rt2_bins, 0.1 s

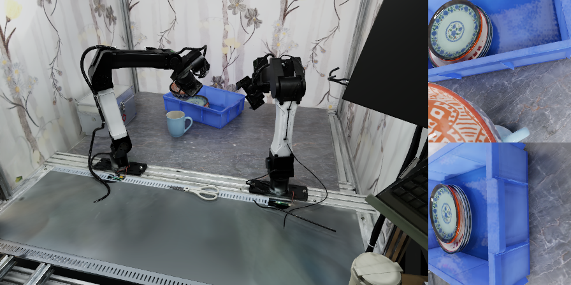R 419 -116 167, 59 48 -65, -26 -65 -71, 94. L 298 88 223, 71 0 -71, -37 -85 -36, 8. Camera -883 -285 732, 83 20 -52, 23 -97 0

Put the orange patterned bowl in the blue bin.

0 128 128 128 128 128 128 0 150 130 128 127 128 132 255
